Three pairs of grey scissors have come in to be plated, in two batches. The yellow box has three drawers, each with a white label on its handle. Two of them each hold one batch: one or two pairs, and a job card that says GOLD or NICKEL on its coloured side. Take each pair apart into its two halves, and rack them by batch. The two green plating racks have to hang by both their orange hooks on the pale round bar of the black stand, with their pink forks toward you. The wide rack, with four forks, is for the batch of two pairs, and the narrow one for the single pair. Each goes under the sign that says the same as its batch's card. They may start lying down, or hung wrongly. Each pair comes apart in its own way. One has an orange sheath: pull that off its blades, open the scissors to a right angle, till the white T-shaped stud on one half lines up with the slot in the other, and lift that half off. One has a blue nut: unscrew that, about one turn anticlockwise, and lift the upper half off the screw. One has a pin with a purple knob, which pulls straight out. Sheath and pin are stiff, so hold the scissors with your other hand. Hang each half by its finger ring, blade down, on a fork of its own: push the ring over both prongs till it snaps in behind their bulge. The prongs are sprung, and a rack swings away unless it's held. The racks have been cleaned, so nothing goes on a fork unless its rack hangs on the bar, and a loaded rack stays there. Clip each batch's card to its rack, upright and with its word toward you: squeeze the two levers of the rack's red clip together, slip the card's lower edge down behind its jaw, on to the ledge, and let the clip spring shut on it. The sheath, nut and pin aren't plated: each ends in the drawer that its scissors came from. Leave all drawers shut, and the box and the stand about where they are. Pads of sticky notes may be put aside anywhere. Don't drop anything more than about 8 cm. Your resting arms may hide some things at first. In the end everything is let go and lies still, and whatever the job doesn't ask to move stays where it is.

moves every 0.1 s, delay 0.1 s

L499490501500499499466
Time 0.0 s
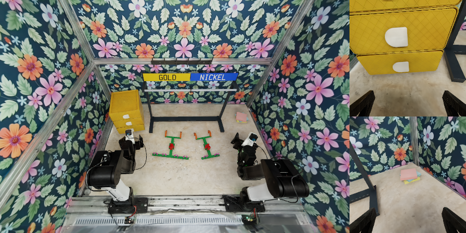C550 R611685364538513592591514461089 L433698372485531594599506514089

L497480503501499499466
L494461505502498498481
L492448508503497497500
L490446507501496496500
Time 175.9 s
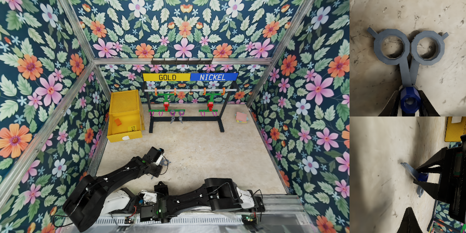C550 R482706304484555582494417555000 L477714324523594525587491452024

L500500500499500500514
L500500500500500500514
L500500500500500499512
hold
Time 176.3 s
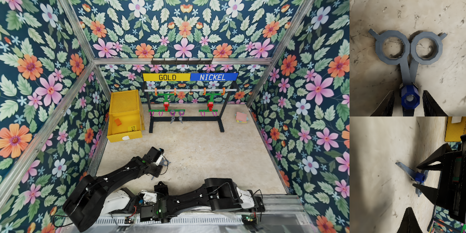C550 R482706304484555582494417555000 L477714324523594525587491452037

hold
hold
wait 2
R503497500500496500500 L501489500499500501500
R505495500501491500500 L501478501
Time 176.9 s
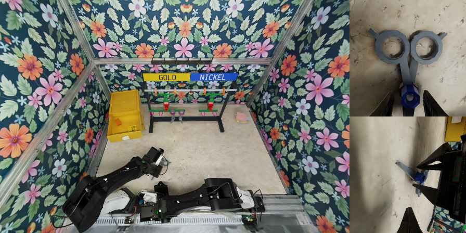C550 R482706304484555582494417555000 L477714323523594525587491451037

R504492500501491500500 L501477501498500501500
R490480496501485502500 L501483503494500506500
R477474493500481503500 L500494500488500511500
R480478493500483501500 L498500499487500511500
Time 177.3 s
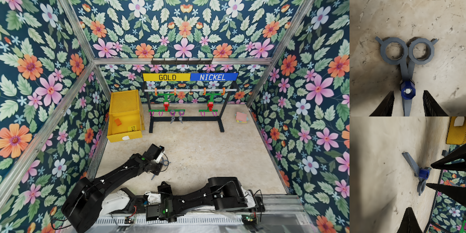C550 R486707304479554581486416553000 L478709325522595523587492452037

R480486497499485500500 L497501497489500510500
R483495501498488500500 L496500496491500509500
R487500503498490499500 L497499497492500508500
R487499503498491500500 L498499499493500508500
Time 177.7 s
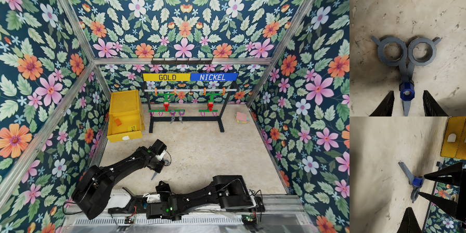C550 R483705305470554579478416550000 L478709325514598513587493452037

R486496501498491501500 L497499499493500508500
R486497501497491501500 L497499499493500508500
R488496499497492502500 L497499499495500506500
R489494497497494502500 L497500498493500508500
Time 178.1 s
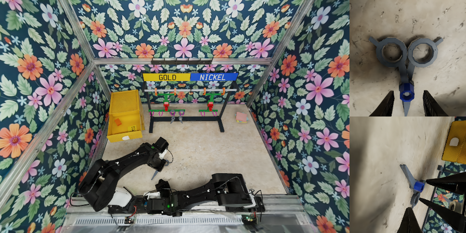C550 R482707307468555577474416549000 L479709326509599507588495452037

R490492496498495503500 L497500498491501510500
R491491496498496503500 L497500499492501509500
R491492496498496503500 L496499498495500507500
R493492496498497502500 L494499496497500505500
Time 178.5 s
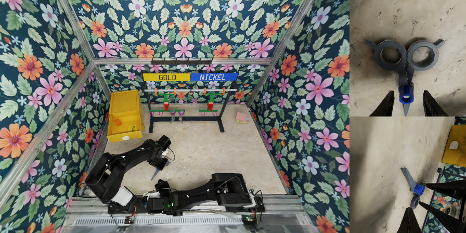C550 R481707307466555576473417548000 L479710326504600501587497452037

R494493497498497502500 L495498497498500504500
R495494498498498502500 L496498498498500504500
R497496499 L497498498498514504500
R498499499 L498499498499528503500
